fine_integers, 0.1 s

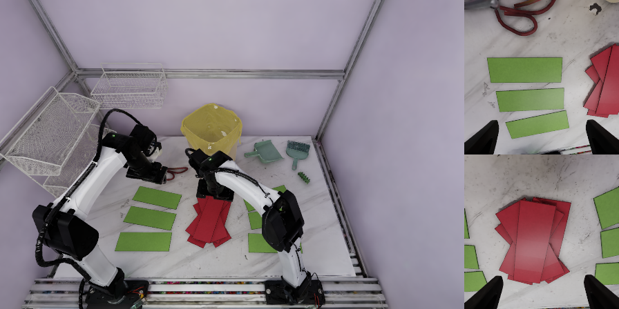R 297 -29 144, 12 1 -99, -11 -99 -3, 85. L 340 209 203, 16 -5 -99, -23 -97 1, 85. Camera -109 -81 905, 63 -1 -78, 0 -100 1
29678,-2853,14426,-31106,1719,-1833,8453,34002,20874,20308,30781,-3617,2631,8524

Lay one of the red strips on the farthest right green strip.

28971,-2262,12726,-31166,2021,-1216,8567,31633,22396,17812,31027,-3364,1260,8576
